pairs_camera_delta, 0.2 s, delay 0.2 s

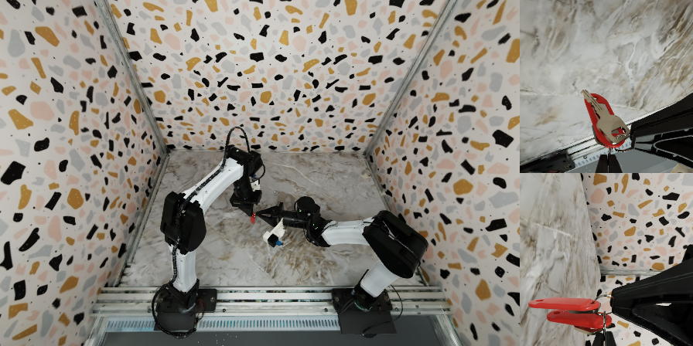R -1 154 806, -96 -9 28, -13 -72 -68, 2. L -35 148 793, 17 80 57, 94 3 -33, 2. Camera 874, 3 -64 -76

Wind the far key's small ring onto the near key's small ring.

R: position x=+1 y=+5 z=+4 rotation rx=-1.7 ry=+0.9 rz=-0.6 grip=-2 | L: position x=+0 y=+1 z=+1 rotation rx=-0.2 ry=+0.0 rz=+0.1 grip=-2
